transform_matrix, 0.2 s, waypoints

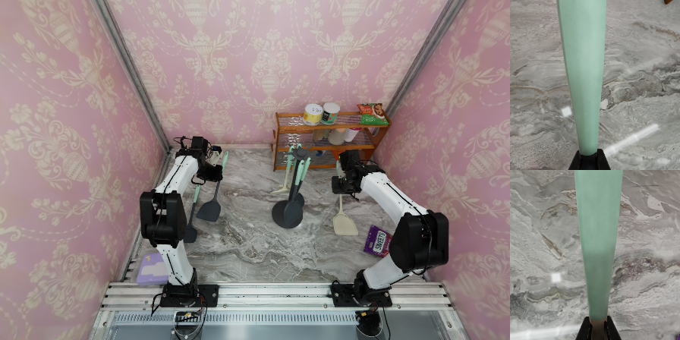R 374 -290 130, 39 -12 -91, -9 -99 9, 11. L 430 226 136, 31 -33 -89, -32 -92 23, 11. Camera -125 67 877, 63 0 -78, 0 -100 -1
right matrix: 0.916 -0.092 0.391 0.374 -0.048 -0.992 -0.120 -0.290 0.399 0.091 -0.913 0.130; gripper: 0.011
left matrix: 0.892 -0.324 0.314 0.430 -0.218 -0.919 -0.330 0.226 0.395 0.226 -0.890 0.136; gripper: 0.011

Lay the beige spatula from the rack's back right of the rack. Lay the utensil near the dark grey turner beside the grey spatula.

right matrix: 0.971 -0.047 0.235 0.384 -0.020 -0.993 -0.118 -0.306 0.239 0.110 -0.965 0.094; gripper: 0.000
left matrix: 0.964 -0.213 0.159 0.427 -0.173 -0.958 -0.230 0.246 0.201 0.195 -0.960 0.097; gripper: 0.000
